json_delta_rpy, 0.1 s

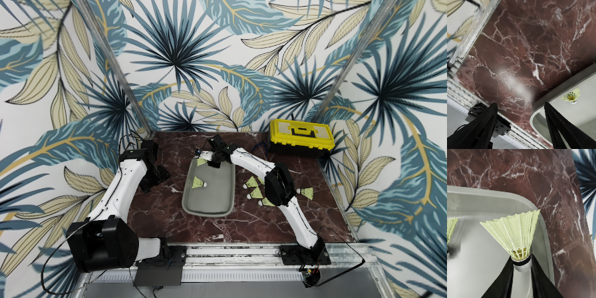R 446 123 73, 34 47 -82, 94 -17 30, 26. L 258 342 156, 9 11 -99, 70 -72 -2, 73. Camera -43 58 798, 62 -2 -78, -1 -100 2

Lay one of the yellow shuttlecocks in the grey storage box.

{"right": {"position": {"x": -0.3, "y": 0.3, "z": -7.0}, "rotation": {"roll": 0.0, "pitch": 0.3, "yaw": -0.3}, "grip": 0.12}, "left": {"position": {"x": 0.0, "y": 0.0, "z": 0.4}, "grip": 0.78}}
